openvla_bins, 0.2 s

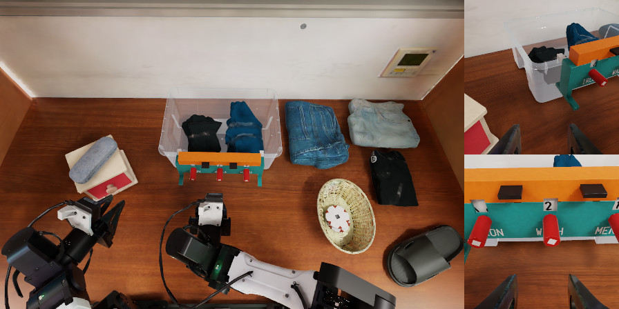R -50 123 693, 3 -67 74, 100 3 -1, 32. L -285 117 617, 39 -65 65, 91 36 -19, 32. Camera 820, 1 -47 -88

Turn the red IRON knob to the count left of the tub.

104 121 145 143 101 147 84 128 128 128 128 128 128 85
